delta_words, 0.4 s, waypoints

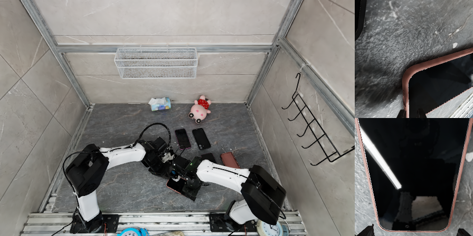R 77 851 254, 3 100 -2, 47 0 88, 72. L -51 855 316, 45 85 -27, 76 -52 -38, 12. Camera 888, 0 77 64, 100 0 0

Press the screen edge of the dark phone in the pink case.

R right 3 down 11 near 3 tipaway 0 close 1 L right 0 tipaway 1 close 1
